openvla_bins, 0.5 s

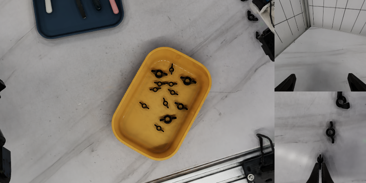R 311 -130 775, -19 -14 97, 81 -58 8, 7. L -388 -30 689, -56 -70 44, 79 -61 5, 92. Camera 772, -1 -15 -99

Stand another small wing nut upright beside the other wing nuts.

102 140 87 127 128 124 66 128 128 128 128 128 128 255
